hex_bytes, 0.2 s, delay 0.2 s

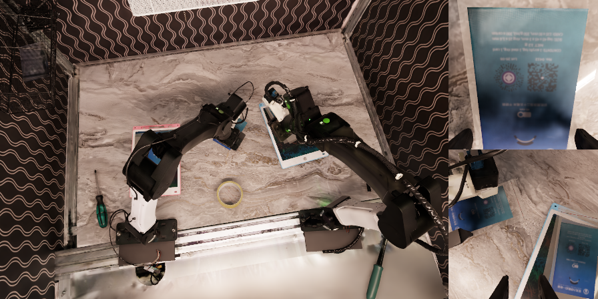R 148 781 344, -35 83 43, 78 0 62, 27. L -11 901 338, 8 99 14, 86 0 -51, 92. Camera 918, -1 95 31, 100 2 0

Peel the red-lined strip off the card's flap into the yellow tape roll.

7F97FF7FF800800800B6B7FE8007FC7FC803808000
